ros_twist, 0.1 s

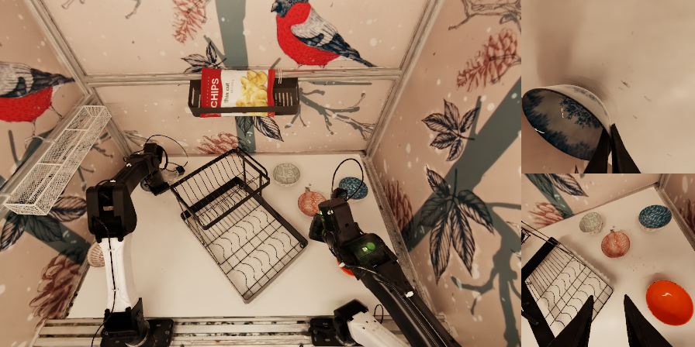R 249 -242 224, 70 5 -72, -17 -96 -23, 40. L 511 364 48, 22 20 -96, -76 -57 -30, 4. Camera -107 -75 882, 64 1 -77, 0 -100 -2

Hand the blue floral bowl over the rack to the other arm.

right_twist: {linear: {x: -0.073, y: 0.056, z: 0.065}, angular: {x: 0.20, y: 0.32, z: 0.13}}
right_gripper: {position: 0.040}
left_twist: {linear: {x: -0.010, y: -0.014, z: -0.009}, angular: {x: -0.03, y: 0.01, z: 0.01}}
left_gripper: {position: 0.000}
